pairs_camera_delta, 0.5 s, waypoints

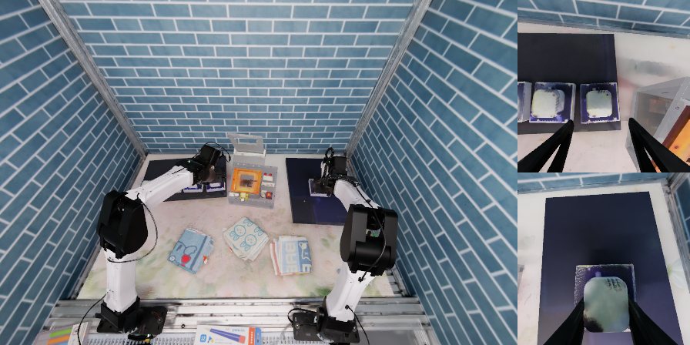R 278 59 882, 1 9 100, 100 5 -2, 50. L -203 18 879, -2 8 100, 99 -10 3, 75. Camera 800, 1 -64 -77

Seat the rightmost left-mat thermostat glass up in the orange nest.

R: position x=-1 y=+19 z=+19 rotation rx=-1.0 ry=+0.4 rz=+0.1 grip=-41 | L: position x=-4 y=+13 z=+13 rotation rx=-1.8 ry=-3.0 rz=+0.9 grip=-1
